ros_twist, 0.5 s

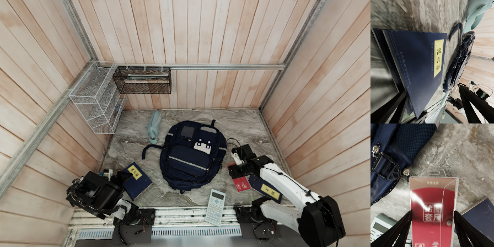R 202 -239 62, 25 7 -97, 23 -97 -1, 76. L 160 364 55, 54 -55 -64, 46 -44 77, 93. Camera -117 52 888, 63 -1 -78, -2 -100 0

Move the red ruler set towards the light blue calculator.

right_twist: {linear: {x: -0.084, y: 0.030, z: -0.084}, angular: {x: -0.02, y: 0.00, z: -0.08}}
right_gripper: {position: 0.065}
left_twist: {linear: {x: -0.040, y: 0.041, z: 0.038}, angular: {x: 0.01, y: 0.01, z: -0.02}}
left_gripper: {position: 0.093}
